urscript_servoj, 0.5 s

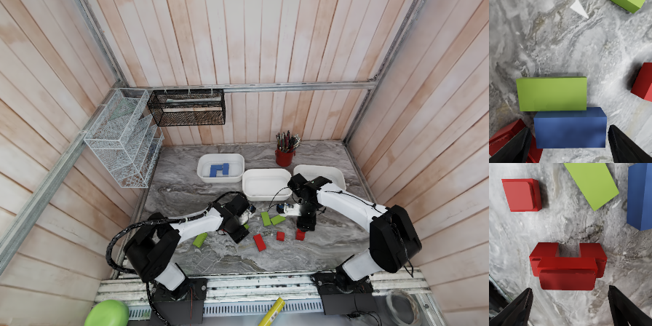R joints 29 88 60 -64 1 -47, 216 -190 85, -3 -3 -100, 97 -25 -2, 76. L joints -45 91 48 -33 1 7, 211 86 31, 15 -19 -97, -79 -61 0, 76. Camera -121 48 897, 63 0 -78, -3 -100 -2
servoj([0.4976, 1.5320, 1.0475, -1.1221, 0.0184, -0.8119]) # right
rq_move(49) # right
servoj([-0.7880, 1.5817, 0.8373, -0.5794, 0.0199, 0.1146]) # left
rq_move(51) # left

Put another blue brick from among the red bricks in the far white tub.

servoj([0.4983, 1.4944, 1.1597, -1.2717, 0.0126, -0.8111]) # right
servoj([-0.7941, 1.6083, 0.8328, -0.5499, 0.0110, 0.1019]) # left
rq_move(62) # left
